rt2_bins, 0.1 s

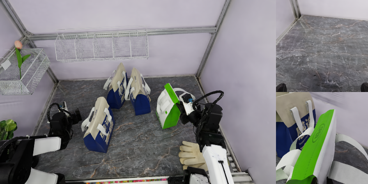R 309 -279 241, 87 39 -29, 45 -87 20, 9. L 386 339 99, 90 25 -36, 25 -97 -3, 95. Camera -88 -67 824, 64 -1 -77, -4 -100 -2

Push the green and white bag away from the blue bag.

0 131 122 126 128 130 129 240 128 128 128 128 128 128 0
